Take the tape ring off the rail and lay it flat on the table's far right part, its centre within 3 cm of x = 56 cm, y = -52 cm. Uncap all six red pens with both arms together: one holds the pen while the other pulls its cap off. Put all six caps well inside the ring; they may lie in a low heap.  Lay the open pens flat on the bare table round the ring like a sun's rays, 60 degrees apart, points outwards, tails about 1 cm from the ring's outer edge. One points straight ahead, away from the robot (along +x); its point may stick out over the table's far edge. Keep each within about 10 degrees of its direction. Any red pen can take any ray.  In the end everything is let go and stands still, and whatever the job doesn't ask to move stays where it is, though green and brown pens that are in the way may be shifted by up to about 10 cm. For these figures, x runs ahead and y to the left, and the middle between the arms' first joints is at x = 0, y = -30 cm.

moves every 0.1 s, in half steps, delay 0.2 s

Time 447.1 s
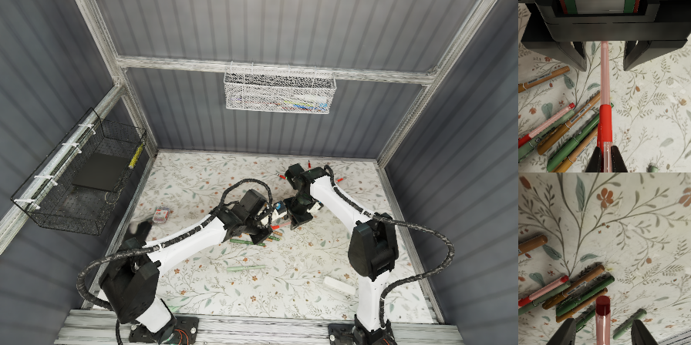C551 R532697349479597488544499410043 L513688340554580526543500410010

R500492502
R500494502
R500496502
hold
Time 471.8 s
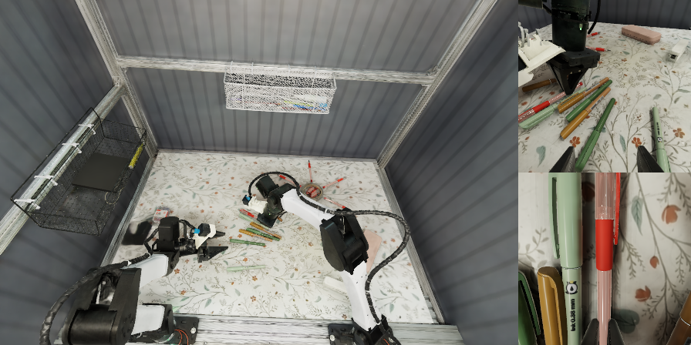C551 R508717362477597512546500589008 L474694331593525526526500404050

R509538485492500494493
R509538487494502494493
R509538487494502494493
R511492489500496498493 L498496504504498500500
R516446493508492502493 L497490510506496500500
R541418476508464502493 L516484539512496495500
R564390458508438500493 L538480568514498493500
R587380443504414502493 L567482584515502487500
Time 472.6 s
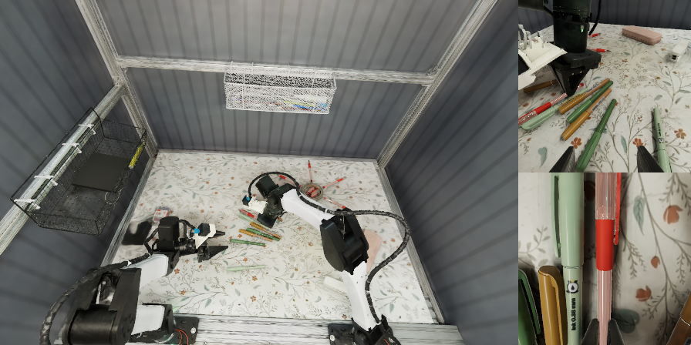C551 R509716362477597511543500590008 L474694332593524526527501404050

R606388432498400504493 L583476592517502481500
R605420438494412502493 L596484579517502479500
R595448447492430502493 L602488565513500477500
R556466457494452504493 L597492549509498481500
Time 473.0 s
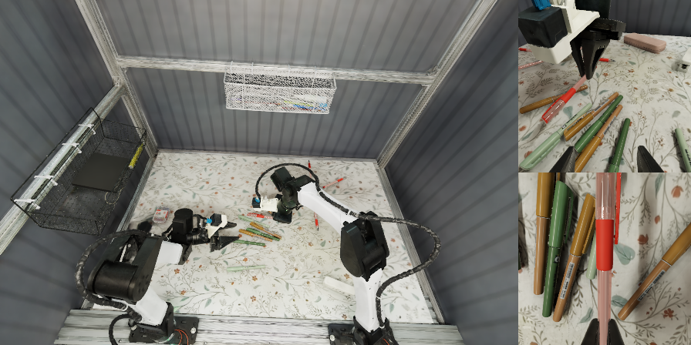C551 R522702358476597506509496600008 L485696342596519521522500402050

R526470463496470506493 L586496537505494486500
R502466468498482506493 L579492524504498492500
R494464472498490508493 L577496514502500496500
R495464476498494508493 L551496509
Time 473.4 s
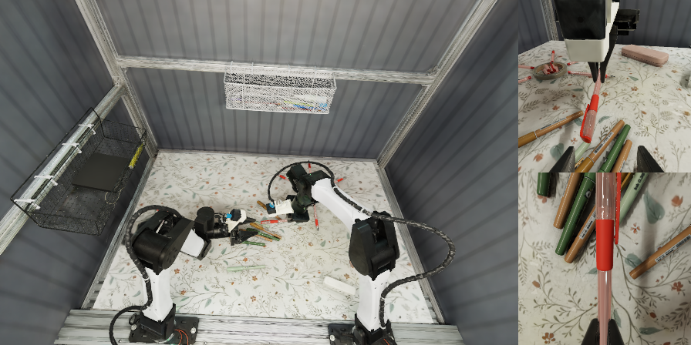C551 R532701355477597497488500599008 L502698347598513517517500401050

R495464478500496508493 L523502509
R495468482500498508493 L501508510498494500500
R497480488 L495508514498492500500
R500496492 L495508512498494500500
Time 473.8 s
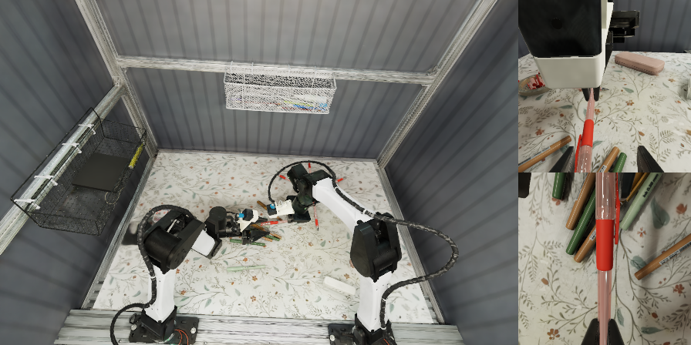C551 R532698353475597497484499599007 L511697346599511513513501401050

R502508496 L495506512500494500500
R502508498 L495502510
R502506502 L496500508
R500506502 L498498506
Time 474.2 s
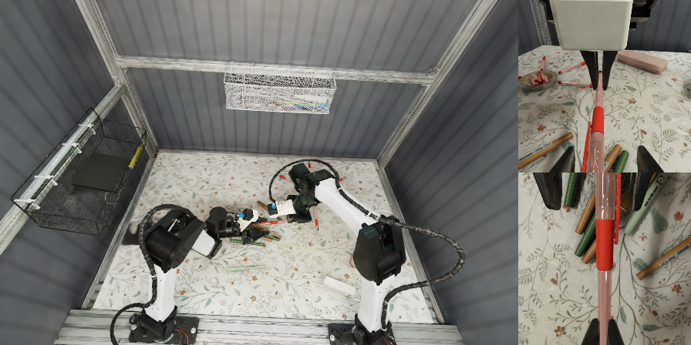C551 R532696352473596496484499599007 L511698347598511515515500401050

R500504502
R500504502
R500504504
R500504504
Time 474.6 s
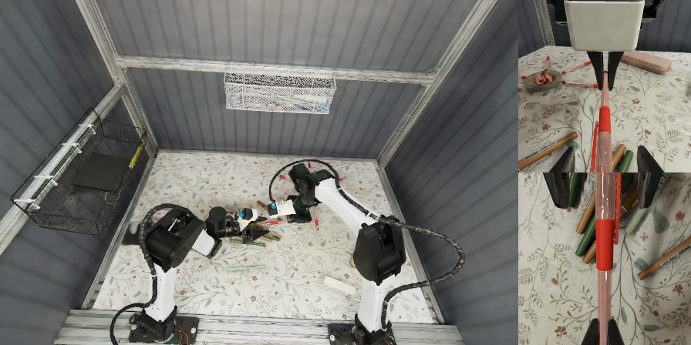C551 R532696352473596496484499599007 L510698348598511516516500401050

R500504504
R500504504
R500504502
R500504502
R500504502
R500504502
R500504502
R500504502
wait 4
L500500498500500500460
L500500498500500500460
L500500498500500500469
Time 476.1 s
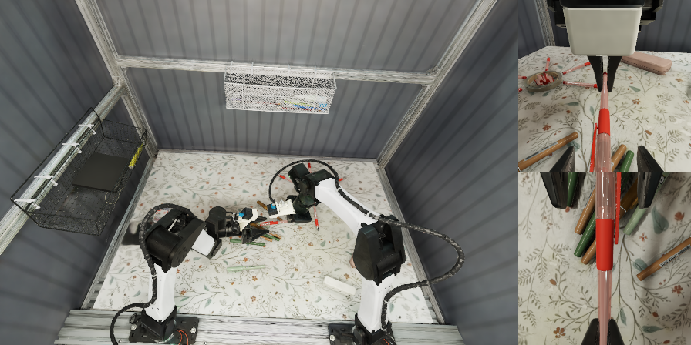C551 R532697352473596496484499599007 L510698348598511516516500401041

L502500496498502500488
L502500496498502500489
L500500496498502500489
L500500496500502500489
